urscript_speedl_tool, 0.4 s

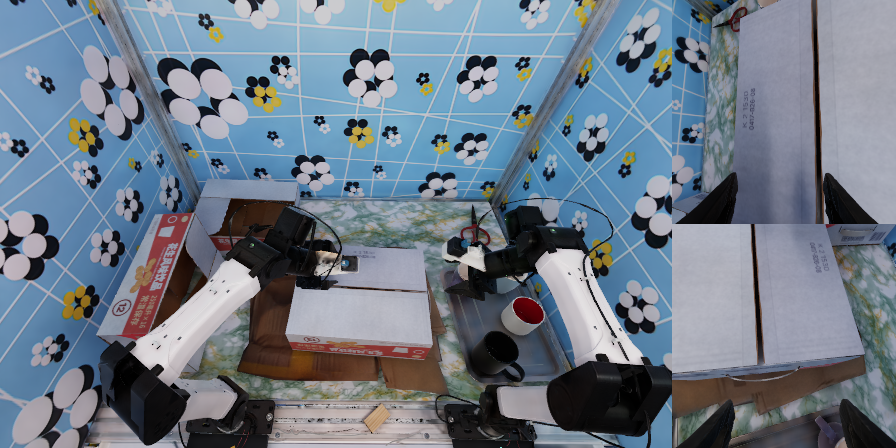R 277 635 381, -64 74 21, 21 -10 97, 75. L -1 628 394, 60 73 33, -6 45 -89, 61. Camera 886, 1 76 64, 100 -1 0

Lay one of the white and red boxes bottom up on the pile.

speedl(in_tool([0.002, 0.025, -0.003, -0.04, 0.00, -0.01]), a=5) # right
rq_move(49) # right
speedl(in_tool([0.013, -0.016, 0.012, -0.01, 0.00, 0.03]), a=5) # left
rq_move(90) # left
